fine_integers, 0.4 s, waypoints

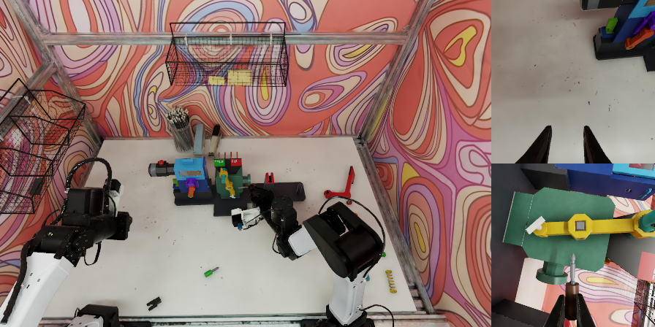R 400 -81 113, 86 48 -14, 6 19 98, 12. L 253 285 181, 61 -4 -79, -8 -100 -1, 31. Camera -129 -56 880, 64 0 -77, -1 -100 0
40003,-8134,11279,8646,17377,13832,1161,25347,28493,18060,29557,-1272,10123,3111

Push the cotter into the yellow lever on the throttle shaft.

41241,-6666,11966,7673,17365,13985,0,25340,28494,18045,29564,-1275,10107,3090
